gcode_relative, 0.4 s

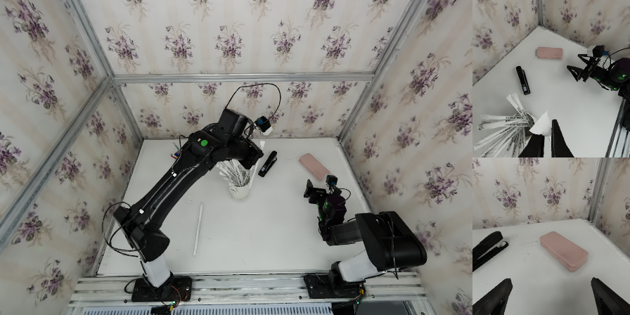R 364 -314 118, 98 -13 -17, -14 -99 -4, 84. L 327 -33 358, 40 -67 -63, -84 -54 4, 6. Camera -126 51 877, 65 -1 -76, -2 -100 0

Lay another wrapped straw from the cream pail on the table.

T2 G91 G1 X-15.6 Y73.6 Z-64.8 A8.1 B6.4 C10.8 S3.2
